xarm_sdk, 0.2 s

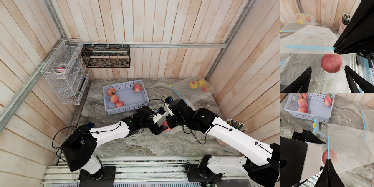R 233 -104 235, 53 24 -82, 42 -91 0, 1. L 235 -75 173, 25 -84 -48, -93 -35 13, 81. Camera -117 72 882, 63 -2 -77, -2 -100 1
right.set_servo_cartesian([233.0, -103.9, 234.7, 179.8, -35.3, 24.8])
right.set_gripper_position(9)
left.set_servo_cartesian([234.8, -75.4, 172.9, 165.4, -60.0, -56.7])
left.set_gripper_position(743)

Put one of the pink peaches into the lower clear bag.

right.set_servo_cartesian([232.8, -103.8, 234.7, 179.9, -35.3, 24.8])
right.set_gripper_position(0)
left.set_servo_cartesian([235.0, -75.5, 173.2, 165.4, -60.1, -56.7])
left.set_gripper_position(752)
